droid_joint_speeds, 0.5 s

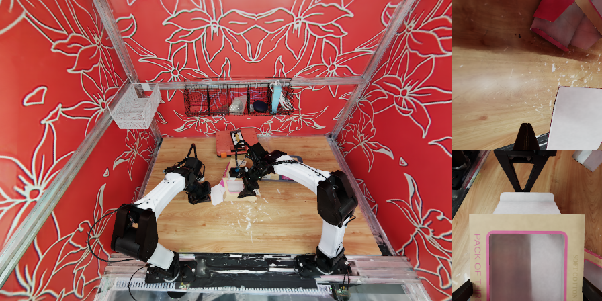R joints 34 108 85 -47 -40 -59, 291 18 143, -13 70 -70, 98 18 0, 90. L joints -18 88 63 -56 21 -30, 258 152 106, 2 -40 -92, 17 -90 40, 0. Camera -135 55 868, 67 1 -74, -3 -100 -4

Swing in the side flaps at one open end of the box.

[0.00, 0.00, 0.00, 0.00, 0.00, 0.00, 0.07, -0.01, 0.00, 0.00, 0.00, 0.00, -0.01, 1.00]
